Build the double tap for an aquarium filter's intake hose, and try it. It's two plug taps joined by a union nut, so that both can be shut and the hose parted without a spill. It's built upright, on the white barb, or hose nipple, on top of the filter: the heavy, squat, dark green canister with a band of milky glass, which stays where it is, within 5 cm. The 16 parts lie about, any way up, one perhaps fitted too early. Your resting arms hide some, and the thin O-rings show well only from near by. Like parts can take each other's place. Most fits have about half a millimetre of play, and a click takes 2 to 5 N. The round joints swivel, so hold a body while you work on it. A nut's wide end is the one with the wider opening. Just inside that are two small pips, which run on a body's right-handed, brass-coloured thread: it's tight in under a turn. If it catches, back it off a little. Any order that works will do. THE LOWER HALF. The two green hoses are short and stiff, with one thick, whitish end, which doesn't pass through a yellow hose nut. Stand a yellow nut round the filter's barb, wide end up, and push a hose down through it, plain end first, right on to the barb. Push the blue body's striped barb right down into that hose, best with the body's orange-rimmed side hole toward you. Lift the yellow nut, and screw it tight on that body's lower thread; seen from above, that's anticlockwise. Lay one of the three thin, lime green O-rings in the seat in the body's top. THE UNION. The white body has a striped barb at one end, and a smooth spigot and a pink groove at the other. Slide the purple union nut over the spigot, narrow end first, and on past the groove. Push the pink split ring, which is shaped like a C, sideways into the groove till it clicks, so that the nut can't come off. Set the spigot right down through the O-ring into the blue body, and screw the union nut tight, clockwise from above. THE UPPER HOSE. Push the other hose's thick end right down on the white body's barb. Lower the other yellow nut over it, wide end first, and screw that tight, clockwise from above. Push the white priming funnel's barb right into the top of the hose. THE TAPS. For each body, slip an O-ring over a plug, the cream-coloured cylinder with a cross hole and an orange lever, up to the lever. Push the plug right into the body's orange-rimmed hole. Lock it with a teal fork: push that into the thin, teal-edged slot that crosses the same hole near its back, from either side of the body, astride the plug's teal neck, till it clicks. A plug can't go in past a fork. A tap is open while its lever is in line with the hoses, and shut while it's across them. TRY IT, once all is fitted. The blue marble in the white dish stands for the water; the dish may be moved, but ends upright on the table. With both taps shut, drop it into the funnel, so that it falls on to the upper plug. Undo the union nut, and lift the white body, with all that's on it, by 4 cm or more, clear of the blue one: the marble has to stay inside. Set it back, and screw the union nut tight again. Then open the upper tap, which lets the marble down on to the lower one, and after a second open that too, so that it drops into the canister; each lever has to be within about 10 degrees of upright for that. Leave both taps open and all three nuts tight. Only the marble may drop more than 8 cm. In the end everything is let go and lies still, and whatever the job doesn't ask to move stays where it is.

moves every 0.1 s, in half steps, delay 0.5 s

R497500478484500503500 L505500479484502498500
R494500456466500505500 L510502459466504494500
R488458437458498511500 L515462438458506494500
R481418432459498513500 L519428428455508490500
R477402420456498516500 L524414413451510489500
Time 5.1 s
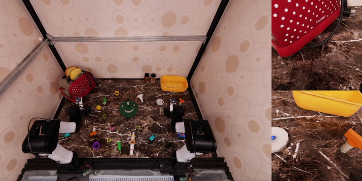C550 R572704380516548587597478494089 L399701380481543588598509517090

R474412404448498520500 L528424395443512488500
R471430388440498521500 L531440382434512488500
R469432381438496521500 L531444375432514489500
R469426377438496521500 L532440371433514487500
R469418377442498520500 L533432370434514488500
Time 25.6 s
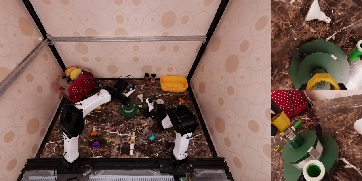C550 R508701377423524559563543565019 L487688383536586536570500429035

hold
L497504503
L494508504501500503490
L497508503
L497508501
L499508502
R502506501 L499508502
R502504501 L499508502
L500508500
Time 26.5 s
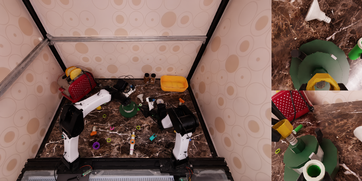C550 R508699378423521560562542566019 L487688383536586536570500429035

L500508500
L500506500
hold
hold
hold
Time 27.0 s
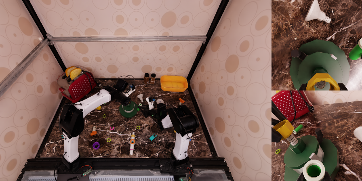C550 R508699378423521560562542566019 L487688383536586536570500429035

L499504502
L497506503
L497506503
L497506503
L497506503
L497506503
L497506503
L497506503
L497506501
L500506500
L500504500
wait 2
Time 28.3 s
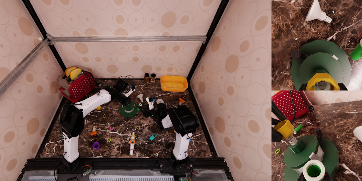C550 R508699378423521560562542566019 L487689383536586536570501428035

hold
hold
L502500501
L503502503
L503506503503500499490
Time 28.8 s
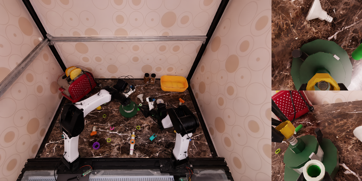C550 R508699378423521560562542566019 L487690383535586536570501428035

L503508503
L503510503
L506508502
L506510502
L504512499
L503512499
L503512497
L503512497500500500490
L503510497
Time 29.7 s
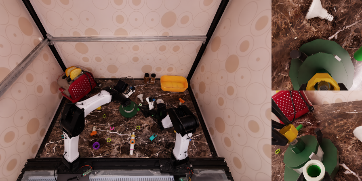C550 R508699378423521560562542566019 L487692384536586536570501428035

L503506499
L503502499
L503502499
L503502497
L503502497
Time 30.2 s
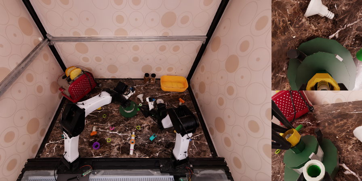C550 R508699378423521560562542566019 L486695383536586536570501429035

L503502497
hold
hold
L501502498498500499490
hold
L499502497496500499490
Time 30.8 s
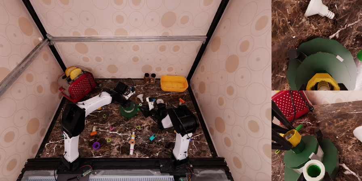C550 R508699378423521560562542566019 L486695383536586536570501429035

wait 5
L501500498498500499516
L501500498498500499516
L501500498498500499512
L502496501
L502492501
L503492503
L501492503
L501492503
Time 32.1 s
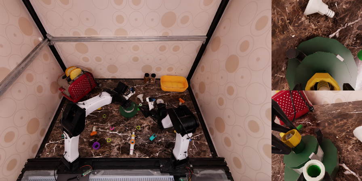C550 R508699378423521560562542566019 L486696383535587535570501429049

L495482496500500500500
L488470487
R501498492500502494490 L484452480501504496500
R501494485501504485490 L483430475506508489500
R499478478505506480490 L482416479514514479500
R497460473510506478490 L479416480521518471500
R485450469514506473490 L479430482524522468500
R480454472513506469490 L482440485527524465500
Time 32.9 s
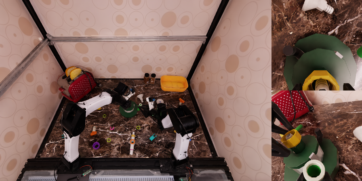C550 R508699378423521560562542566019 L486697382535588533570500428050

R470458483516506467490 L486442487530526464500
R462456499518508466490 L488440487531528460500
R471468509516508474490 L496442494528524468500
R466468518515506476490 L498444495531526466500
R461468527517506476490 L494446492534528463500
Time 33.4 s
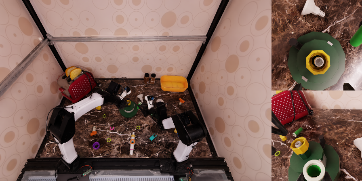C550 R506690376426524564568532566019 L481687377547581534565494424050

R462468523517504481490 L493454489528524468500
R457474527517502483490 L488452492532526464500
R456488529514502484490 L489450494537530460500
R453500530513500488490 L483462494539532456500
R455506525513498494490 L480466495539532454500
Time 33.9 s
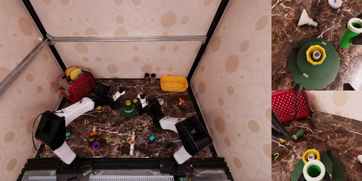C550 R497680377431527567572513568019 L476683374567566535554490416050

R475526512506498494490 L487470500541532455500
R488534504504500495490 L491482501540532457500
R494516500 L494500504535532461500
R494500498507500498490 L495506502532530464500
R496496494 L494504504528526468500
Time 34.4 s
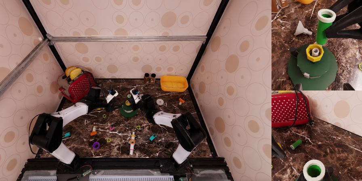C550 R488677382432525569572503570019 L470682373581548533544488411050

R498498495 L495504502528524469500
R498500495 L495506502526520473500
R498500495 L496510501524518474500
R498502493 L496510501520516479500
R499504496 L496506501516512484500
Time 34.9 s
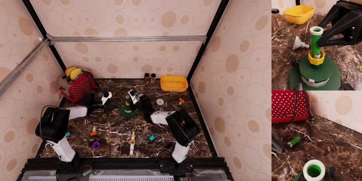C550 R486682383433527569572502570019 L467685376594523526528493404050

R501504496 L496500501515508488500
L497490503513506492500
L497492508513504494500
L497498509510502495500
L497506509508500496500
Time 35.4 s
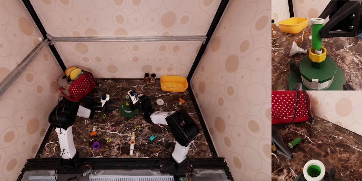C550 R485681383432526569571500570019 L466692378598507518518495402050

L497510509505500498500
L495508509
L495502509505500498500
L496500505505500498500
L497498503
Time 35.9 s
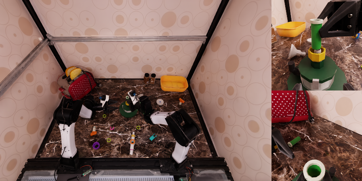C550 R486682383433526569571499570019 L466694378599502515515498401050

L497496503
L497496503506498500500
L497498503
L497498503
L497498503
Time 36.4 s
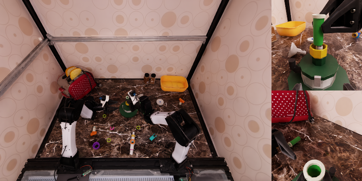C550 R486682383433526569571499570019 L466696379599501514514497401050

hold
hold
hold
hold
R504504499497500501490
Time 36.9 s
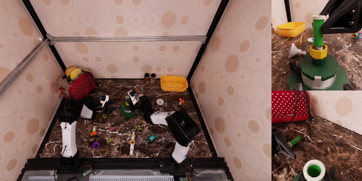C550 R486682383433526569571499570019 L466695379599500514514498401050

R508508501
R508506501
R508502503
R503498503
R503496503
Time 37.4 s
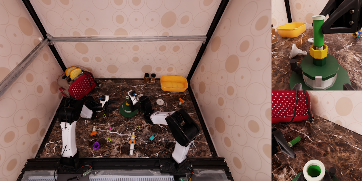C550 R486682383433526569571499570019 L466695379599500515515500401050

R503496503
R505496504
R503496503
hold
hold
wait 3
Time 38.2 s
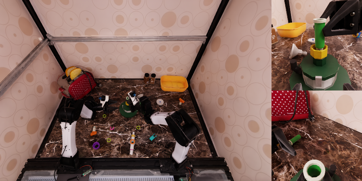C550 R486683382433527569571500570019 L466695379599500515515500401050

hold
R502502501
R502504501
R500506500
R500512500497500501490
R501516498
R501520498496500499490
R501522498495500496490
